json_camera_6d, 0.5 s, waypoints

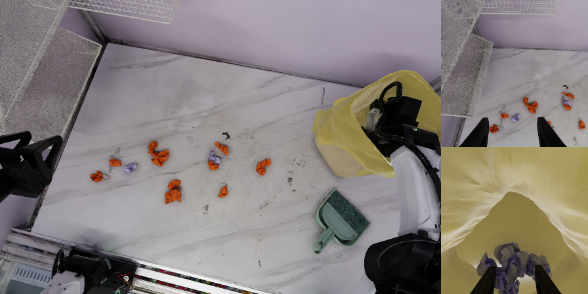R 413 -17 734, 10 -1 100, 95 28 -9, 41. L -301 -11 398, 13 -61 78, 99 16 -4, 47. Camera 770, 0 -26 -97
{"right": {"position": [0.413, -0.017, 0.734], "rotation": [0.282, -0.959, -0.040, 0.954, 0.285, -0.091], "gripper": 0.041}, "left": {"position": [-0.301, -0.011, 0.398], "rotation": [0.101, -0.775, -0.624, 0.987, 0.159, -0.038], "gripper": 0.047}}

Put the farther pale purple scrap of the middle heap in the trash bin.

{"right": {"position": [0.410, -0.058, 0.558], "rotation": [0.250, -0.934, -0.256, 0.956, 0.280, -0.088], "gripper": 0.042}, "left": {"position": [-0.301, -0.011, 0.398], "rotation": [0.100, -0.774, -0.625, 0.987, 0.159, -0.039], "gripper": 0.047}}
